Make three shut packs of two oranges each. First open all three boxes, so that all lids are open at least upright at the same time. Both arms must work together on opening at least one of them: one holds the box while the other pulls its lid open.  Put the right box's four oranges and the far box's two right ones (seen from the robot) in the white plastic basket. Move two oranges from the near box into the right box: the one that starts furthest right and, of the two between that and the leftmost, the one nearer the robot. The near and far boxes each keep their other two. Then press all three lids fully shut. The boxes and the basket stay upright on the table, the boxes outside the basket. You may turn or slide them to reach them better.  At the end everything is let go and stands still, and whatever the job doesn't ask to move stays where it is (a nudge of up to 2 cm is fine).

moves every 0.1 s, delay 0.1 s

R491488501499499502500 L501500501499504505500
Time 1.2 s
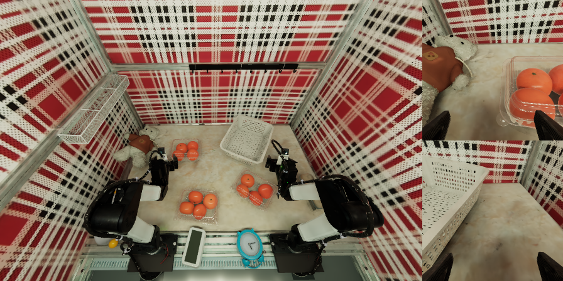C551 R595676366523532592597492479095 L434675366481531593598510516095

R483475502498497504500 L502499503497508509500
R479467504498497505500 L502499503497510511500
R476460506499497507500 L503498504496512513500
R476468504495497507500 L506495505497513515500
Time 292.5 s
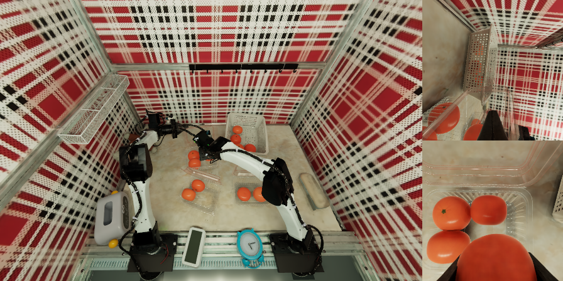C551 R496671368490585552599502516065 L465658407592518534516402509000

R501495504503500499500
R500495503
R500496502
R499497502
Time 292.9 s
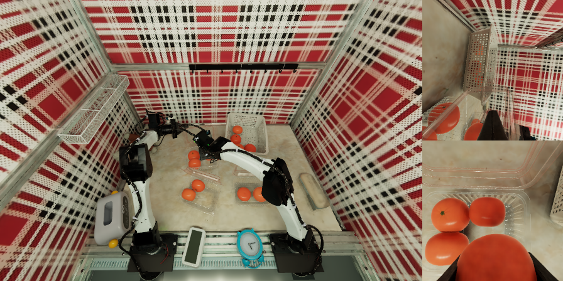C551 R496671369491584553599501516065 L465658407592518534516402509000

R499497501
R499497500
R499498500
R499498500
R499498500
R499498500
R499498500
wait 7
R514480505502496500500
R528461510503493499500
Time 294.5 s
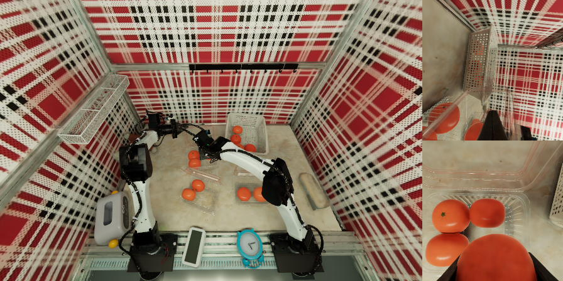C551 R496671369491584554599500516065 L465658407592518534516402509000

R543448516505490499500
R554443521505489498500
R553459520503489496500
R544478515501489494500
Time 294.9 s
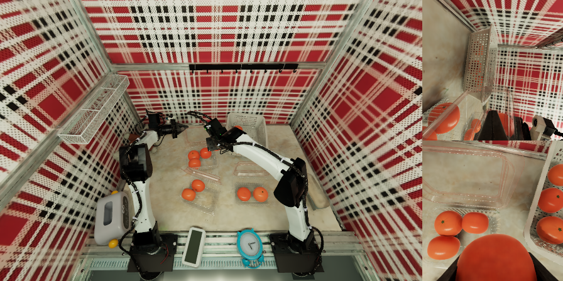C551 R508652375486579560597500522065 L465658407592518534516402509000

R537493511498488493500
R524503504496489494500
R526502506497490495500
R532499509498491495500
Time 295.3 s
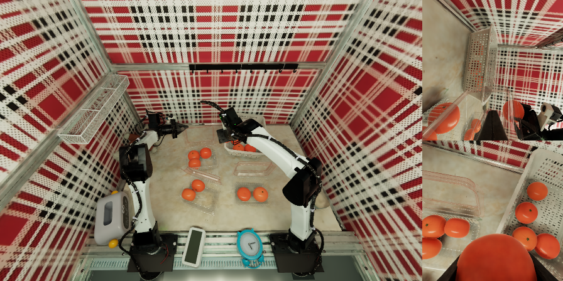C551 R519646381485578561595495529065 L465658407592518534516402509000

R539495514499492496500
R532496511499493497500
R530501511498493496500
R529504512498492496500
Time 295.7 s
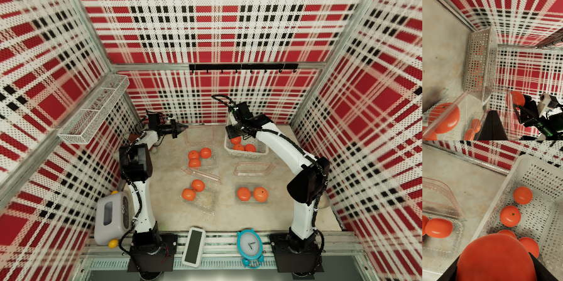C551 R532644387487578561594490533065 L465658407592518534516402509000

R533505516498492495500
R527504514498494497500
R527510517498494496500
R525521518497494495500
